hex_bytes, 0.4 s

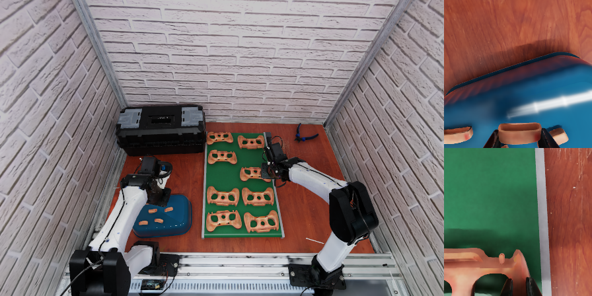R 248 825 493, 1 88 47, 100 0 -2, 12. L -210 791 339, 4 97 23, 98 1 -21, 29. Camera 900, 3 80 60, 100 -4 0

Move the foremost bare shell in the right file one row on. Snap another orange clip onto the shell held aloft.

8465C9670A81847419FFF914AA069E7F9823CCFFFF
